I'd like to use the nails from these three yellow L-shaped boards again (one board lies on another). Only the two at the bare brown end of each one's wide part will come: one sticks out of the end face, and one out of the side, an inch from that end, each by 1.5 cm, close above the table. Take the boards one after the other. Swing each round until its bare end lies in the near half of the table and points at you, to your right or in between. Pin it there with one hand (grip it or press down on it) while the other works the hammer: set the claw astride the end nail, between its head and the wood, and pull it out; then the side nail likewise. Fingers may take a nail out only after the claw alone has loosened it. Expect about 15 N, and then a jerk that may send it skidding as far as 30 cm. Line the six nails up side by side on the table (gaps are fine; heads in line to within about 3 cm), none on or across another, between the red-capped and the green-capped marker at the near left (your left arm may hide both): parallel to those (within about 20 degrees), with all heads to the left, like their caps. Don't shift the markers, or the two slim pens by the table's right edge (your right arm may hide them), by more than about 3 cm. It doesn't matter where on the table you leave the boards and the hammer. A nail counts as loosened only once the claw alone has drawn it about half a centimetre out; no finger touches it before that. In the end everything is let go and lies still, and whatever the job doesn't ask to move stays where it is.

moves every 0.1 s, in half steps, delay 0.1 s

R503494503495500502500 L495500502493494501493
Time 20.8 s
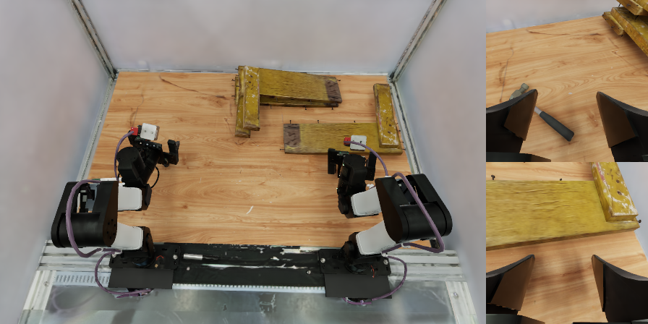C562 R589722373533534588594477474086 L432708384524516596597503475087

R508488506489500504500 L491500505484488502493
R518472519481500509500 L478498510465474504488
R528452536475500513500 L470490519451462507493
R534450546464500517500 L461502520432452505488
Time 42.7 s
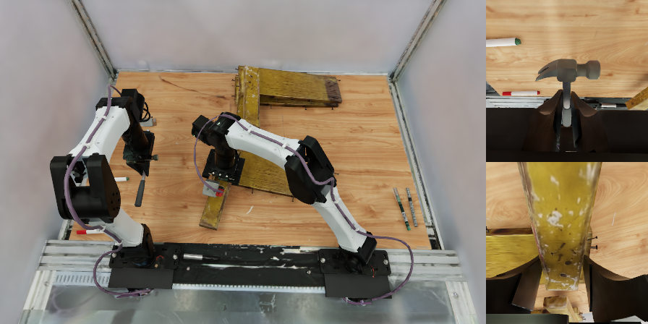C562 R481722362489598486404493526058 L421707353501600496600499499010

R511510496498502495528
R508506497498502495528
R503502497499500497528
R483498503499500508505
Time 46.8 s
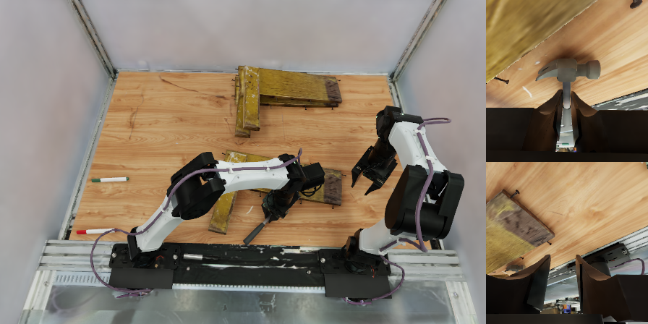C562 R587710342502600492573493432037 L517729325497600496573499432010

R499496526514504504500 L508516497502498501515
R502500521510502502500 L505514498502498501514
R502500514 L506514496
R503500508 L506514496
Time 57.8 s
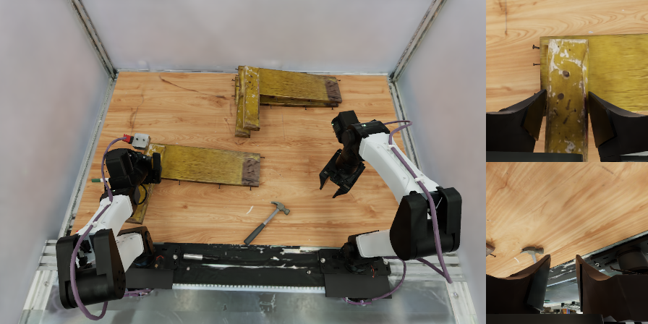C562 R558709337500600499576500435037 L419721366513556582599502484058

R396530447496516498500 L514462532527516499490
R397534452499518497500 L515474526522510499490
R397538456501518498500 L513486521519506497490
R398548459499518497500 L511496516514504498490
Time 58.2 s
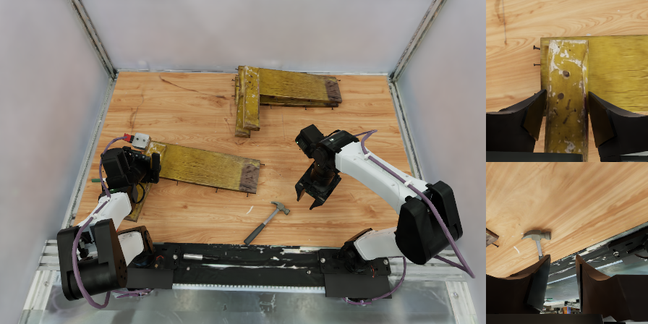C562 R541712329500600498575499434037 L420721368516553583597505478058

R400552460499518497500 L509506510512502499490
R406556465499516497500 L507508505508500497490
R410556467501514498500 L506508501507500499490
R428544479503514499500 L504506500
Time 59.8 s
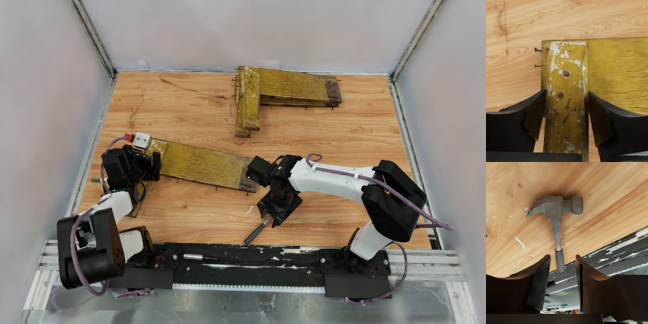C562 R519724321501600498570497428037 L420721371518549585597506476058

L503508493
R497506501 L503508493
R491512500 L503506493
R485520500 L503508493
R479524502 L503508493
R483526503501500503492 L503510493
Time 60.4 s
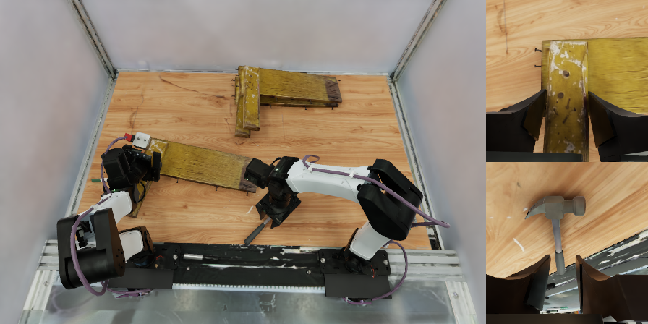C562 R517726321503600497570496429037 L420721371518549585597506476058

R487526505503500503492 L503508493
R493522506503500503493 L503508493
R500522500 L503506493
R509520495 L503508493
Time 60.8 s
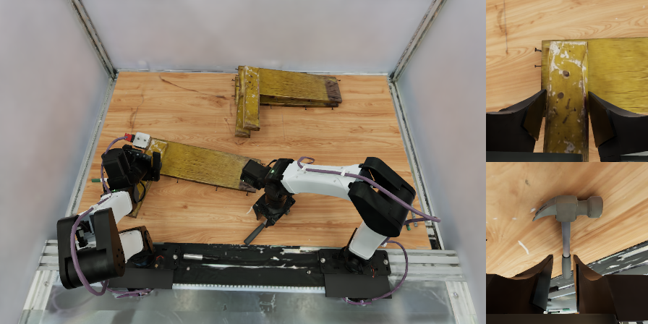C562 R514728322500600499570500429028 L420721371518549585597506476058

R512518492 L503508493
R515516491 L503508493
R515516491498500495500 L503506493
R515516491498500495500 L503508493
R515516491498500495500 L503508493
R515516491 L503508493
R515516491 L503508493
R518520488 L503508493
R523524488 L503508493
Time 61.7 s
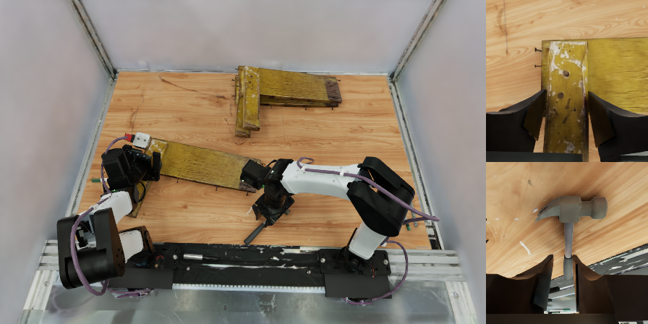C562 R514729322500600499570500429028 L420721371518549585597506476058

R524526486 L503506493
R511514494 L503508493
R508508497 L503508493
R508508497 L503508493
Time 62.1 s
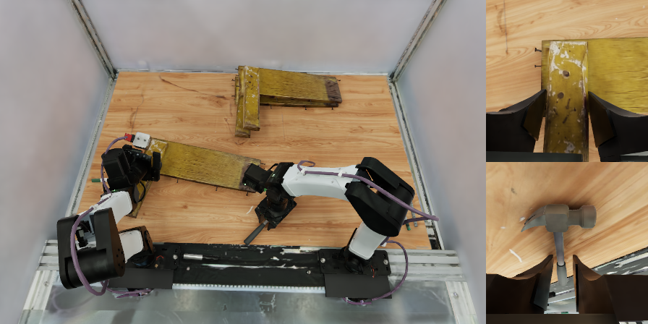C562 R516731321501600499570498429028 L420721371518549585597506476058

R508508497 L503508493
R508508497 L503508493
R508508497 L503508493
R508508497 L503506493
R508508497 L503506493
R508508497 L503508493
R508508497498500499472 L503510493
R508508497498500499472 L504510491
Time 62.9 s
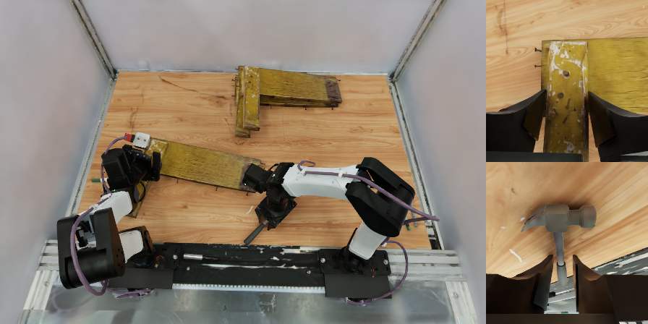C562 R516732321501600500570499429017 L420721371518549585597506476058

R511508496497500497483 L503508493
R511508494497500497488 L503506493
R511508494497500497488 L503508493
R511508494497500497488 L503508493
R511508494 L504510491
R511508494 L504508491
R511508494 L503508493
R511508494 L504510491
R511508494 L504512491
R511508494 L504508491
R511508494 L504508491
R511506494 L503508493
R511508494 L504512491
R503500497497498497514 L504512491
R496490498497496497512 L504510491
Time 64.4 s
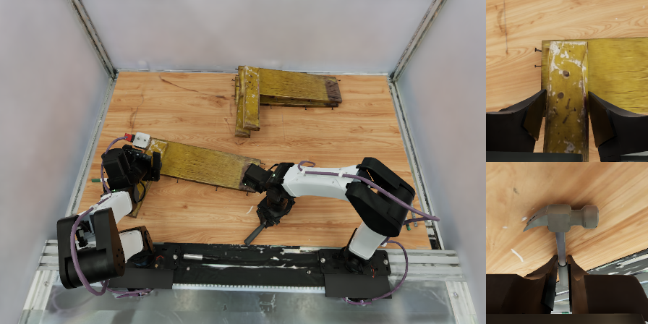C562 R516732321501600499570499429013 L420721371518549585597506476058

R504484506497496497511 L504510491
R513476510497496497500 L504510491
R514484508 L504510491
R509490509 L504510491
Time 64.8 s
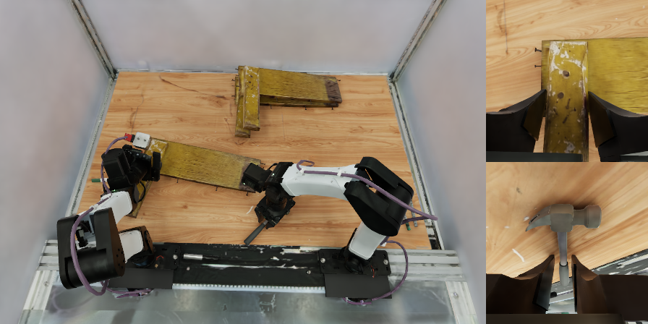C562 R516731321502600499571498429024 L420721371518549585597506476058

R505490509 L504510491
R503490508 L504510491
R503490508 L504510491
R503490508 L504510491
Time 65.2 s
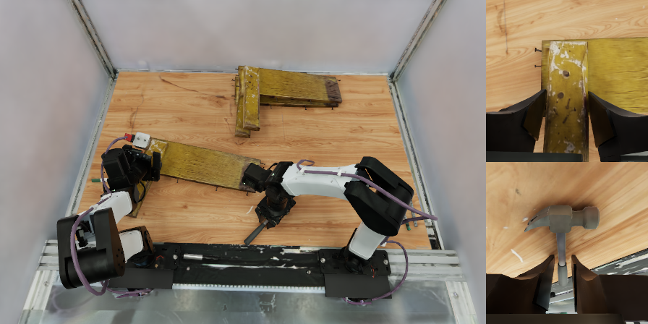C562 R516731321502600499571498430024 L420721371518549585597506476058

R503490508 L504510491
R503490508 L504510491
R503490508 L504510491
R500490504 L504510491
R499492502 L504510491
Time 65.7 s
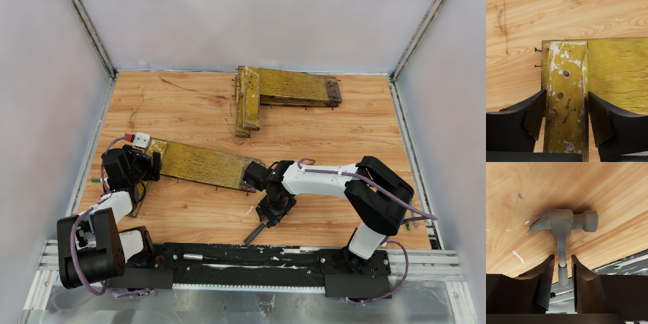C562 R517731322502600499571498430024 L420721371518549585597506476058

R498492499 L504510491
R498496499 L504512491
R498496499 L504512491
R497496501 L504510491
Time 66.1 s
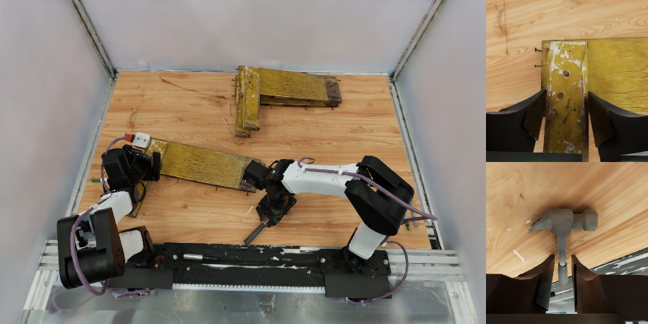C562 R517731322502600499572497430024 L420721371518549585597506476058

L503508493
L503510493
L504512491
L504510491
L503506493
R498498499499500502476 L503508493
R498498499499500502476 L504510491
R498498499499500502486 L504510491
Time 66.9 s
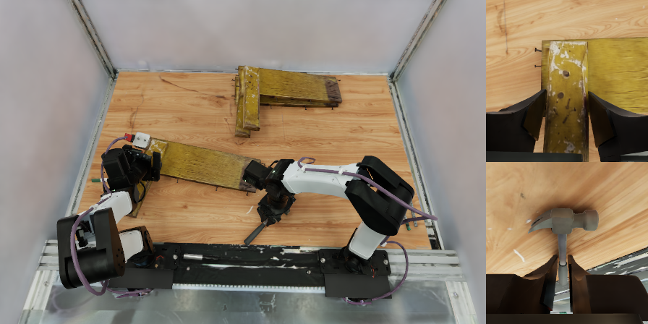C562 R517731323502600499572497430010 L420721371518549585597506476058

R498498499499500502491 L504508491
R498498499499500502491 L504510491
R498498499499500502491 L504510491
L504512491
L504510491
L504510491
L504510491
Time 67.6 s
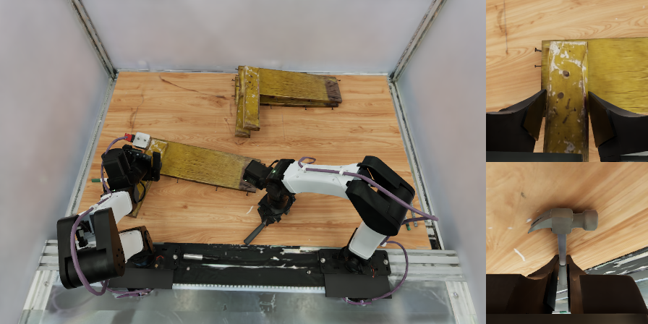C562 R517730322502600498572498430010 L420721371518549585597506476058

L504510491
L504510491
L504510491
L504510491
R504492502 L504512491
R506484501 L504510491
R520468504500496500491 L504510491
R534454506501492498491 L503506493
R565458520499474497491 L506496496503498497490
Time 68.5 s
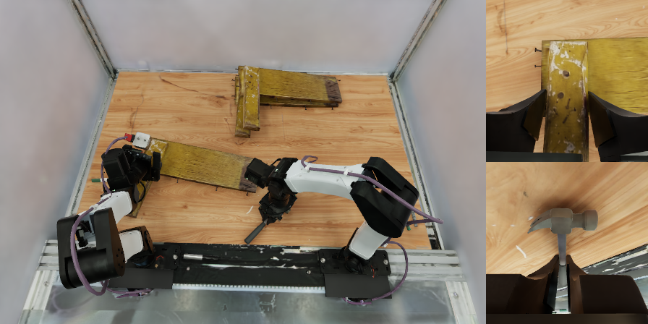C562 R519727323500600499572499431010 L420721371518549585597506476058

R593466532499458497491 L506486501506498496490
R619482542498440495491 L507470505513498495490
R634496542497428492491 L508454512518500495490
R639504537495416491491 L510438517523500493490
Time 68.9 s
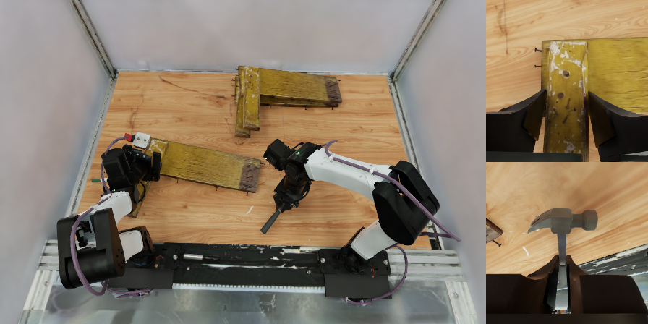C562 R533721333498600502582503443010 L420721370518549585597506476058

R640510536495410491491 L510420526530500491490
R617512547494400493491 L518408532535500491490
R591512560494394493491 L526394540540500489490
R559514585495386496491 L546390544541500486490
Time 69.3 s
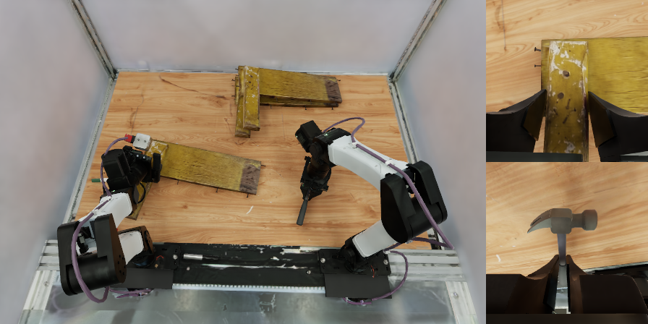C562 R552720342500600500597500476010 L421721369518551584597505476058

R536516606497382497491 L562386547544498485490
R528516615498382499491 L575384548546496481490
R527514617498382499491 L579382548547492477490
R527514611496388498491 L575382548548488475490
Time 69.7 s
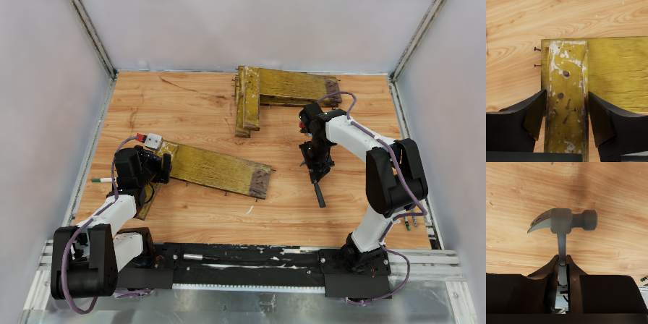C562 R555721361499600501596500529010 L432721368522553582596505471058

R528516604495390496491 L571380551550484472490
R522516578495410496491 L554390550547482473490
R520516555493428495491 L539400550546482475490
R515514526493454497491 L517416549542482479490
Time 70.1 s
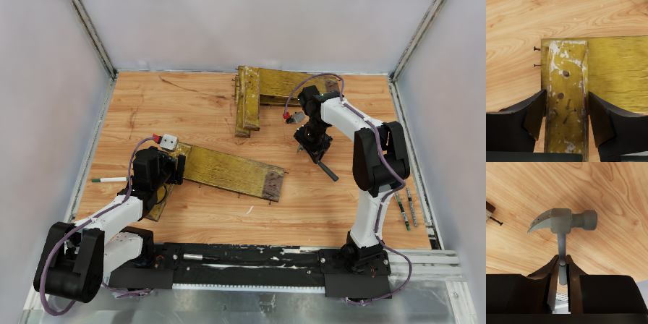C562 R558722376499600502574500567010 L441721367522553582596505472058

R510512511493472497491 L507432544539484482490
R505514502493486497491 L503446538535488485490
R503516499495492498491 L501462531529490489490
R500516500495496498491 L502466525525490489490
